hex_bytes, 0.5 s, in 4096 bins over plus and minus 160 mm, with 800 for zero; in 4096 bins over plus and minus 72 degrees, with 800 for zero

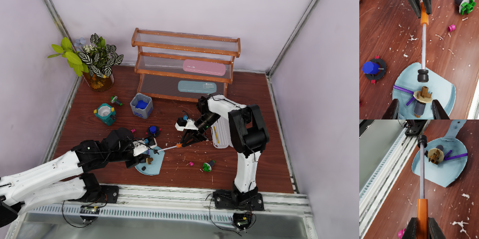R 37 787 346, -68 53 -51, -36 37 86, 12. L -120 753 290, 57 75 33, 35 14 -93, 35. Camera 883, 2 86 51, 100 -2 0

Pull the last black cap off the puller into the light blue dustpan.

7FF8068017FD8007FCFFF8067F57FC8027FF7FEA3D
